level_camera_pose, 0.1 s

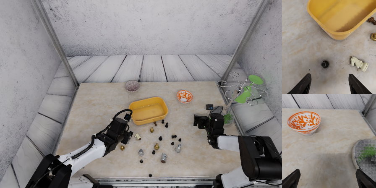R 374 806 514, 7 48 88, 100 -5 -5, 96. L -102 804 418, 18 74 65, 90 14 -42, 63. Camera 887, -1 76 66, 100 1 0
R593702379507548588600495495096 L474701355518574565590514458063

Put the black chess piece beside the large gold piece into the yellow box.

L491701342524587543576511436032
